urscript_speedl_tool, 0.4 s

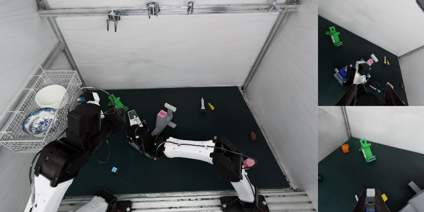R -129 682 460, -40 34 85, 90 -1 43, 11. L -148 463 352, 23 44 87, 82 -56 7, 45. Camera 875, 0 77 64, 100 1 0

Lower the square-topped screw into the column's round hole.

speedl(in_tool([-0.016, -0.001, 0.004, 0.00, 0.00, 0.00]), a=5) # right
rq_move(255) # right
speedl(in_tool([0.000, 0.000, 0.000, 0.00, 0.00, 0.00]), a=5) # left
rq_move(127) # left
